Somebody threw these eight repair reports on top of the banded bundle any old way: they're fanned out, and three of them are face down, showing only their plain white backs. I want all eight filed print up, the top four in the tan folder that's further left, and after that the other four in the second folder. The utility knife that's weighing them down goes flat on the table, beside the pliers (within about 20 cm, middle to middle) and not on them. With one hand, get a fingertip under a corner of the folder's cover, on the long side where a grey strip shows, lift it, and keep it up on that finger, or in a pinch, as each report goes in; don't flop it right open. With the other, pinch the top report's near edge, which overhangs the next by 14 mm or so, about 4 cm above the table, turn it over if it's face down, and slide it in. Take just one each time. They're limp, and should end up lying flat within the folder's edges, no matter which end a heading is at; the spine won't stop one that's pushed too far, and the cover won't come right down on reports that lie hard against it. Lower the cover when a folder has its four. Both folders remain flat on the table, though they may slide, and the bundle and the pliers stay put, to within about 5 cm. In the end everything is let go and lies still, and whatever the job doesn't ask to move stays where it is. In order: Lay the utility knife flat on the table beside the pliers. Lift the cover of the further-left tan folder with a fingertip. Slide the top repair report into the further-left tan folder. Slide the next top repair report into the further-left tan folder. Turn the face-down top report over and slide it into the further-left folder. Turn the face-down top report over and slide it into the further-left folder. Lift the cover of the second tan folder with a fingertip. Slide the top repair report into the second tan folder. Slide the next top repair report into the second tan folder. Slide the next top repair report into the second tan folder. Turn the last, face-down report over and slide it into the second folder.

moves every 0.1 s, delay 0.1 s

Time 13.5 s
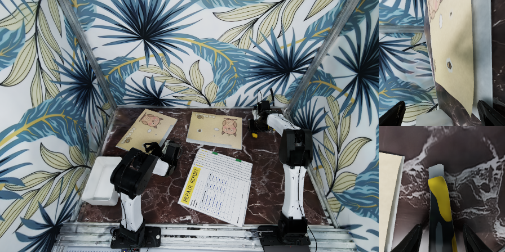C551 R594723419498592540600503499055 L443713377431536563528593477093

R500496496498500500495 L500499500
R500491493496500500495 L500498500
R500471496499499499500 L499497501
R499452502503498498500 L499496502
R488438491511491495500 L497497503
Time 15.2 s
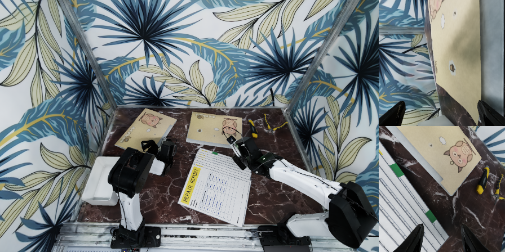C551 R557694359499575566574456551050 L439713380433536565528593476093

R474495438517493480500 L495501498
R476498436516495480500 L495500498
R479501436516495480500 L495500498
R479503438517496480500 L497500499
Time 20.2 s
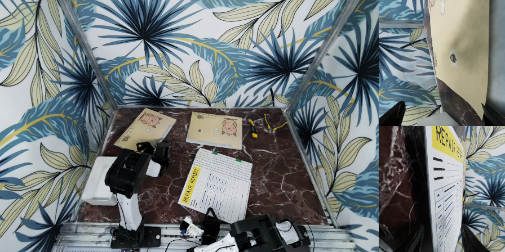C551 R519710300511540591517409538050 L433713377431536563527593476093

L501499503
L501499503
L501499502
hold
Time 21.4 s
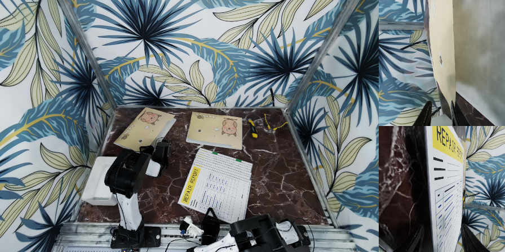C551 R519710300511540591516409538050 L433713378432536564528593476017

L500500499500500500492
hold
L500503498
L500503498
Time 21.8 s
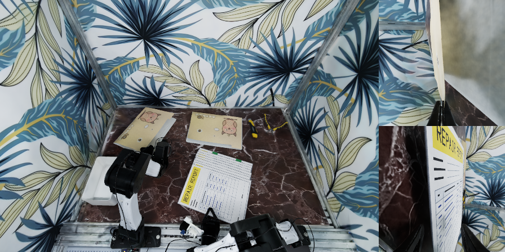C551 R519710300511540591516409538050 L433713378432536564527593477004

L500503496496501498497
L500503493493502497497
L499498489488504494497
L498494486485505491497
L496488483480506484497
L496486481476507479497
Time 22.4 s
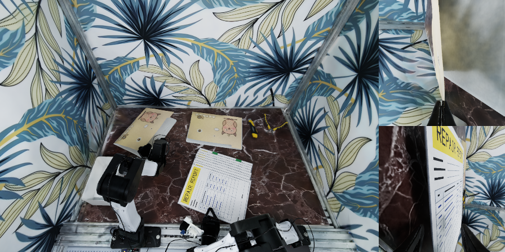C551 R519710300511540591516409538050 L432707377435542563532591473003

L494483482474508474498
L494482481473509470498
L491482484474509470498
L491482486475509470499
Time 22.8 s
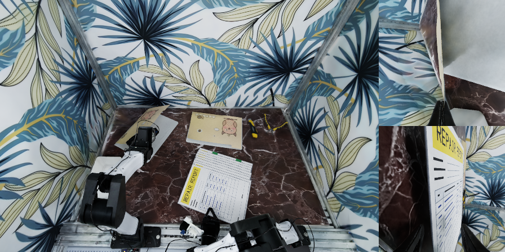C551 R519710300511540591516409538050 L426692377449562560551578463002

L490485490479508474499
L489485494483506477499
L490490501489504485499
L490490506494503490499
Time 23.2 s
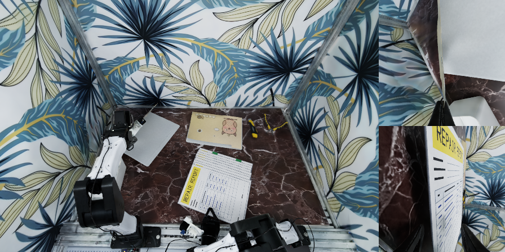C551 R519710300511540591516409538050 L418682377467580551567558453002

L496496504496503495499
L500499503498503497499
L503500503499503498499
L503501503499503499499
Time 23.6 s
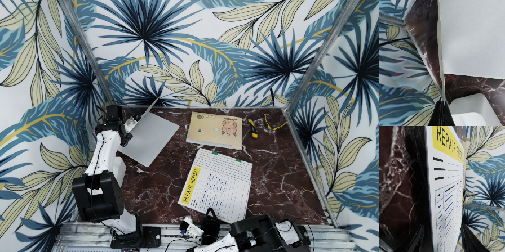C551 R519710300511540591516409538050 L416680378471583548570552451002

L503501503499503499499
L503500503499503499499
L502501503499503499499
L502501502
hold
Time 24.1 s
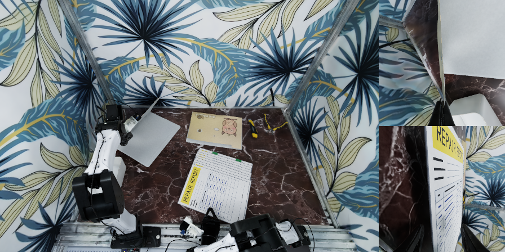C551 R519710300511540591516409538050 L417680379473583548569552449002

hold
hold
hold
hold
R500499500500500500460
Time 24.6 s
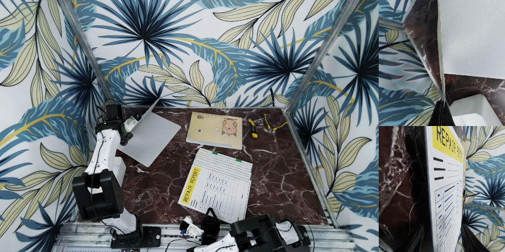C551 R519710300511540591516409538050 L417680379474583548569551449002

R501499500500500500460
R501497500500499499468
R501495500500499499489
R500486501499497498500
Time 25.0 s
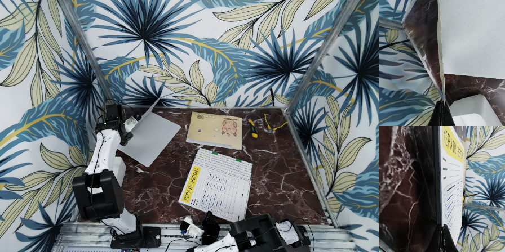C551 R519710300511540591516409538002 L417680379474583548569551449002

R500478502499496496500
R498460504497492495500
R497447507497489494500
R497433519498484494500
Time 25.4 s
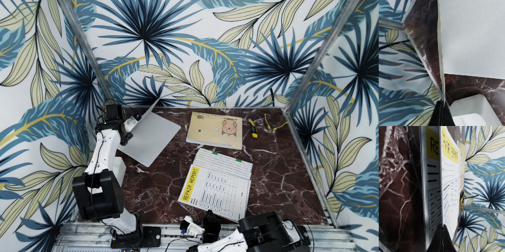C551 R519703301508542590514410541001 L417680379474583548569551449002

R497426529501480494500
R496430537503478496500
R491437539505477499500
R482450536507476501500
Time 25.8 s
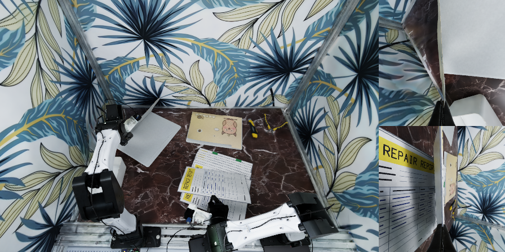C551 R521681310494546589507412546001 L417680379474583548569551449002

R473458533508475502500
R460462533511470505500
R452461533512465508500
R442462539517456511500
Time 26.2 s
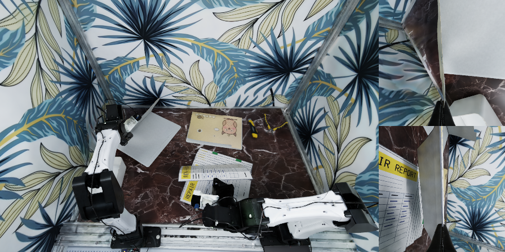C551 R522671323478542588497410543001 L417680379474584548569551449002

R434458545522449514500
R430464552524445517500
R429468555526443518500
R429476554526444519500
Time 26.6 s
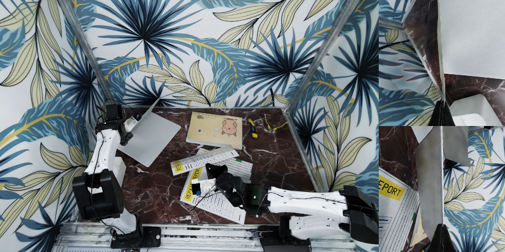C551 R514672341452537579487407535001 L417680379474584548569551449002

R431481547525446519500
R433482539522450520500
R435472537522455523500
R442469536520462523500
